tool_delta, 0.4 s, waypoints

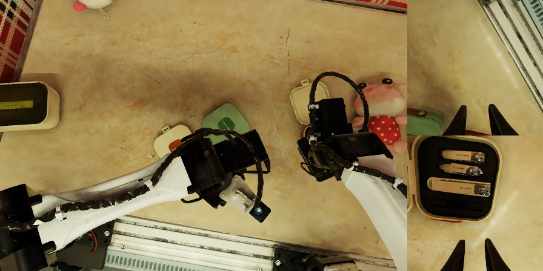R 274 689 72, 19 98 6, 41 -2 -91, 22. L 55 641 -8, 27 92 -26, -64 -3 -77, 25. Camera 750, 0 98 18, 100 0 0

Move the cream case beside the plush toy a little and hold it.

R531525510493496546499 L625451573528514447501
